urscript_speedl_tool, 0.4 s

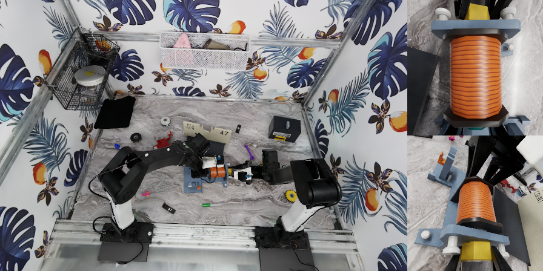R 146 884 407, -91 37 20, -4 -55 84, 31. L 29 882 401, 43 90 4, 8 0 -100, 26. Camera 936, 2 83 56, 100 -2 0

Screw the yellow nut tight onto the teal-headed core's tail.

speedl(in_tool([0.004, 0.004, -0.003, 0.29, -0.01, 0.59]), a=5) # right
rq_move(197) # right
speedl(in_tool([-0.001, -0.001, 0.000, 0.00, 0.00, 0.00]), a=5) # left
rq_move(221) # left
